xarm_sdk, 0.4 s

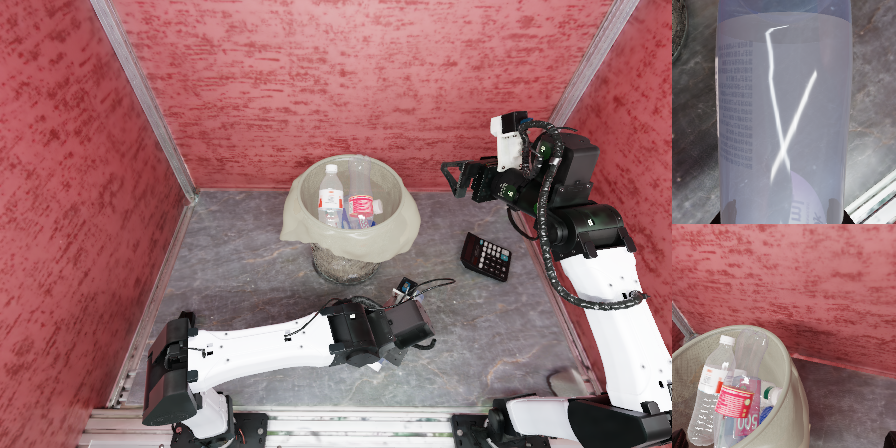R 382 -191 451, 85 42 -31, 38 -91 -18, 89. L 158 -60 198, 44 -35 -83, -57 -82 4, 43. Camera -112 55 880, 63 0 -78, 1 -100 0
right.set_servo_cartesian([381.7, -191.4, 450.9, -149.9, -68.7, -5.7])
right.set_gripper_position(841)
left.set_servo_cartesian([157.8, -59.9, 198.3, 177.1, -34.1, -33.0])
left.set_gripper_position(410)

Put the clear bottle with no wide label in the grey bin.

right.set_servo_cartesian([379.8, -200.7, 430.5, -151.6, -65.1, -2.6])
right.set_gripper_position(850)
left.set_servo_cartesian([199.0, -48.9, 264.4, 175.8, -43.7, -30.8])
left.set_gripper_position(0)
